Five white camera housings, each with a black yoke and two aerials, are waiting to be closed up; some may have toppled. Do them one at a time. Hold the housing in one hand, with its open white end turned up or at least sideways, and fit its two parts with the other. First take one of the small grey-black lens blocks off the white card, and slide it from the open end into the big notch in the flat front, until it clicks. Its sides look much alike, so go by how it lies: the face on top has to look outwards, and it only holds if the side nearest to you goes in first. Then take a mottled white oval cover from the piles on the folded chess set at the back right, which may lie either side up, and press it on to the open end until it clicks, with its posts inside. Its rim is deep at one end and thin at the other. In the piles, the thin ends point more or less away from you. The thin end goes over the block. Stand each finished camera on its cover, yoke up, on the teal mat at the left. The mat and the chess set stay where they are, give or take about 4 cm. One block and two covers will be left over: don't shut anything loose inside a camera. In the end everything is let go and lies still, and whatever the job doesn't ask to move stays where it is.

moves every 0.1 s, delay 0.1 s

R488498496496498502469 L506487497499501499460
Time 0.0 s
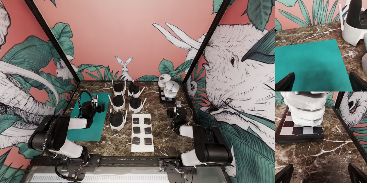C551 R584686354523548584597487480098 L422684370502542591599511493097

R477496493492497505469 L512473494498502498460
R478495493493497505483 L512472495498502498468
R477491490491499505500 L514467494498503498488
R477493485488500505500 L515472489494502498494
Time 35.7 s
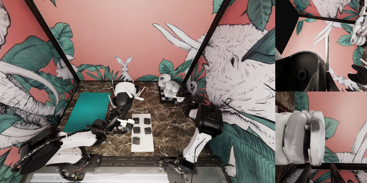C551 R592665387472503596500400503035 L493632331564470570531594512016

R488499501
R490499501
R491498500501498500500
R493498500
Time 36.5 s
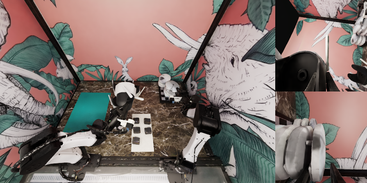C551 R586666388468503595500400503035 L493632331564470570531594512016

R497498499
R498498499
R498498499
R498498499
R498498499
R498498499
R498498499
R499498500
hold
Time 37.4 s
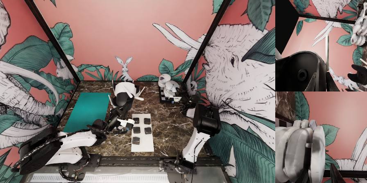C551 R585665388467503594499400503035 L493632331564470570531594512016

hold
hold
R499490501505500499465
R498480503510500497465
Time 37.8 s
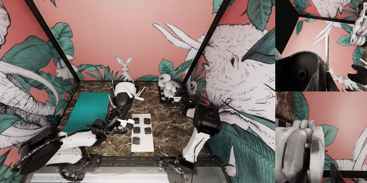C551 R585665388467502594499400502027 L493632331564470570531594512016

R498480502510500497483
R500486501507501498484
R501477500504501499486
R502464501502501500486
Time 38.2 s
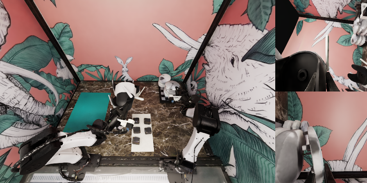C551 R584660389466495594496400493014 L493632331564470570531594512016

R491449503497498504487
R479435505494494507490
R467439505490491511490
R461458503485489513490
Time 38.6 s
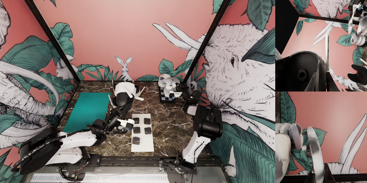C551 R580647391463495593499400494014 L493632331564470570531594512016

R471485501483492512490
R471497499480492513490
R468494497479492514490
R473486496485493511490
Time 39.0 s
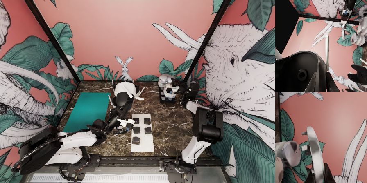C551 R569641393453503588510401509014 L493632331564470570531594512016

R468478492486492511490
R466476490485492511490
R473479490487494509490
R468478488486493510490
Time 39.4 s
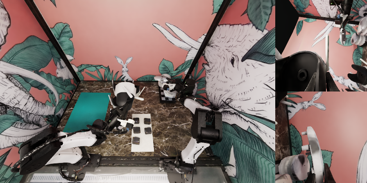C551 R559639393445511583518405525014 L493632331564470570531594512016

R466479486483492511490
R473480488486494509490
R468476486485493509490
R466475484483492510490
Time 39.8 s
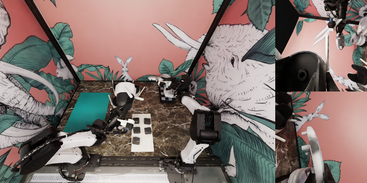C551 R548637392438517576524411539014 L493632331564470570531594512016

R472476485486494509490
R468474484485493510490
R467476483482492510490
R472476485485493509490
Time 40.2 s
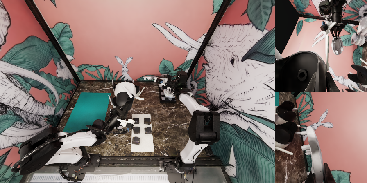C551 R538632390431522569527420553014 L493632331564470570531594512016

R469476485484492509490
R467484485480492510490
R471488487481493508490
R468490486480492509490
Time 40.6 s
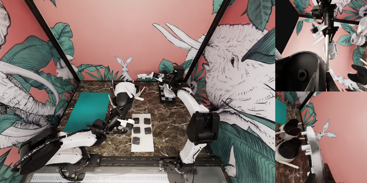C551 R527623387424523560529429564014 L493632331564470570531594512016

R467492485477492509490
R472494487479493508490
R469492484479492507490
R468491481478491508490
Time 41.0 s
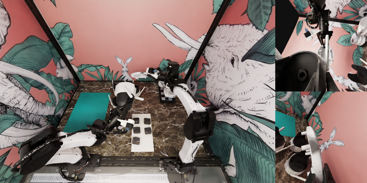C551 R517619385417526550528442576014 L493632331564470570531594512016

R473492483480492507490
R471493478479492506490
R470494476477492506490
R474494478479493505490
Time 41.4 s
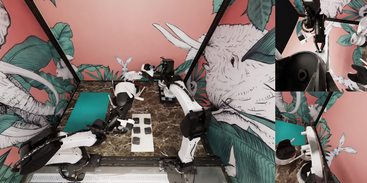C551 R507616381412527539525456586014 L493632331564470570531594512016

R476495476481493505490
R482497477483494504490
R485498479485495503490
R488495481487495503490
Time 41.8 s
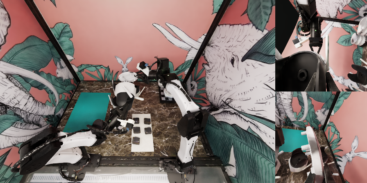C551 R499614375409528529521471593014 L493632331564470570531594512016

R492495486491496502490
R497498487493498501490
R499501487494498500490
R500501485495499500490
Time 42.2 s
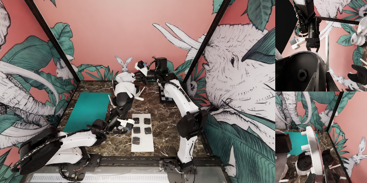C551 R496613372407528525518477596014 L493632331564470570531594512016

R500502483496499500490
R501500481496499500490
R502490480
R504482482502499502490
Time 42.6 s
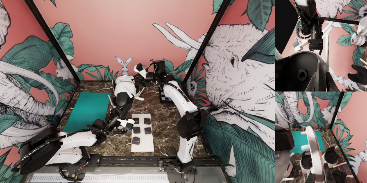C551 R494618370408531522517483597014 L493632331564470570531594512016

R504481485503500502490
R504483488503500502490
R503486489
R503487490
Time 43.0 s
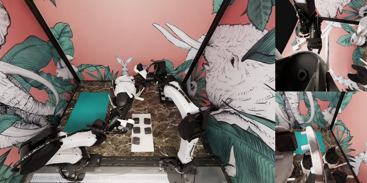C551 R495617369407530522517483597014 L493632331564470570531594512016

R503487490
R503487491
R502490493
R501496497
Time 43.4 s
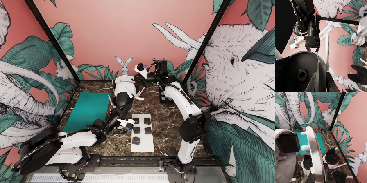C551 R495614366407529523518481597014 L493632331564470570531594512016

R500503500
R499505501
R499505501
R499503501
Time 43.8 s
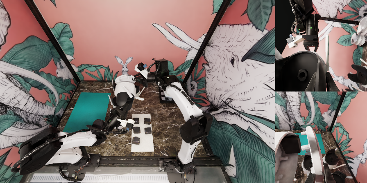C551 R496613366407529523518481597014 L493632331564470570531594512016

R499503501
R499503501
R499503501
R499503501
R500503501
R500503502
R500503502
R500503502
R500503502
R500503502
R500502502
R500502502
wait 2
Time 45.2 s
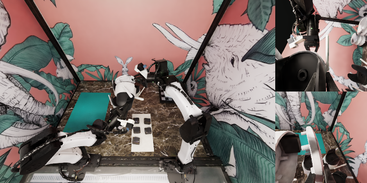C551 R495614366407529522517482597014 L493632331564470570531594512016

hold
R501498499
R494498499501501499490 L495498502499497498490
R488498499 L491497505498495496490
R487498499501502499490 L491496505498495496490
R487498500501503499490 L490496505498495495490
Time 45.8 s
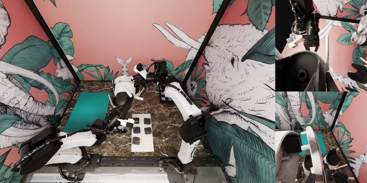C551 R493614365407529521516482597014 L492632332562470572531594512016

R490497503502505499490 L490495505499495494490
R491496504502505499490 L489494505499495494490
R491496503502505499490 L490493504499495494490
R493497501502503499490 L491494503499495495490
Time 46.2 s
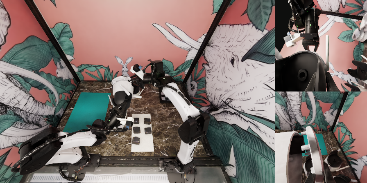C551 R490614364407530522517482597014 L490632334558470576533594512016

R494497500502502499490 L492495502500496495490
R496497500 L494494501500497496490
R498497501 L496495499500499496490
R499497501 L498496499
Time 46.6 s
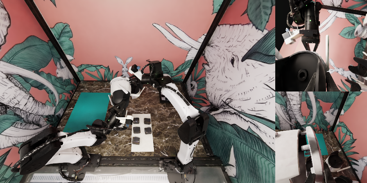C551 R488615363408531522517482597014 L487631335553469579535593513016

R500497502 L499496498
R500497502 L499496498
R500497502 L499496498
R500497501 L499496498
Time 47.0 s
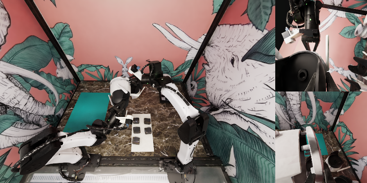C551 R488615364408531523518482597014 L487631335553469579536593512016

R500497501 L500496498
R500496500 L500497498
R500497499 L499498499
R500497499 L499498500
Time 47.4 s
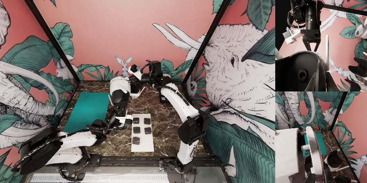C551 R487615364408532524519481596014 L487631335552468579537592512016

R500497499
R500497499
R501498499
R501498499
R501498499
R501498499
R501498499
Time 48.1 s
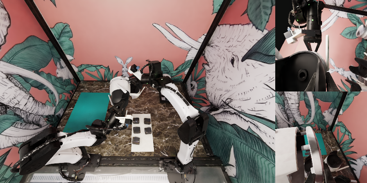C551 R487615364408531524519481596014 L487630335552468579537592513016

R500498499
R500498499
R500498499
R500498499
R500498499
R501498499
R500498499
R500498499
R498498498 L500501500
R496498496500499500490 L499501501500499500490
R495498494 L498501502
R494499493500498500490 L497501502499497500490
R493499494 L495501503499496499490
R493500494500499499490 L493501504499495499490
R489502485497495500490 L489502508498492499490
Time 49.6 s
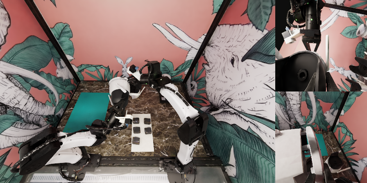C551 R486614363408531523518481597014 L486630336551468580538592513016

R486502475494491500490 L486504511496489499490
R484502466491487501490 L484506512495487499490
R482502459489484502490 L481507513494484498490
R480502453485483502490 L478507514494482497490
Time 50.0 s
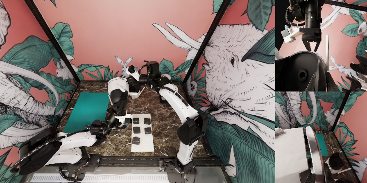C551 R484615362408532523517481597014 L485630336548468582538591514016

R478503448482481502490 L475507515493480496490
R479503449485481502490 L475507515493481496490
R480502451489480502490 L477508515492483495490
R484501453492480502490 L478509516493485496490
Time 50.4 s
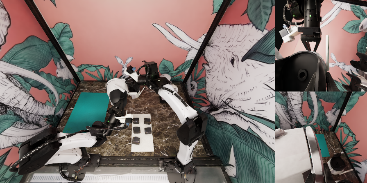C551 R482615361408532522517482597014 L484630336543468584538591515016

R486501454495479502490 L480510517493487497490
R491500456494479502490 L482510520494491497490
R495499457493480503490 L484510522494495497490
R499498458490480503490 L485510523495499497490
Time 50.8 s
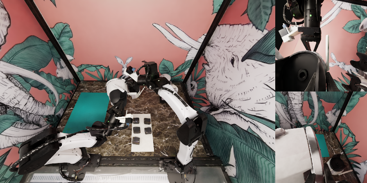C551 R482615361408532522516479597014 L484630336544468584538591515016

R500498458488480504490 L486509523494501496490
R498497455486480504490 L485510521494499497490
R495497454485481504490 L484509520495496498490
R492497452485480504490 L483510518495492500490
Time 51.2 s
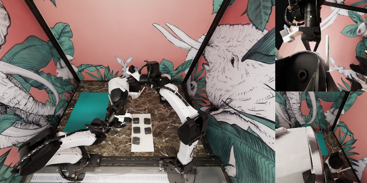C551 R485615362408532523518481597014 L485630338551468580538592513016

R491497451484480504490 L483511518496489502490
R487498450485480504490 L482510516495486500490
R484499449485479504490 L481510514494483499490
R482499448485479503490 L480509513494481498490
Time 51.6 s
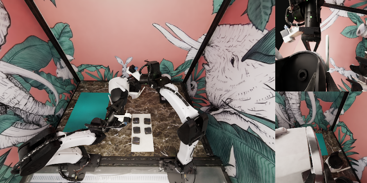C551 R485615363408532524518481597014 L485630338552468579537592513016

R480500448486480503490 L479508512493479498490
R480499449486480503490 L478508512493480498490
R480499451489480503490 L477508514493481497490
R479499452492480503490 L477508515493482496490
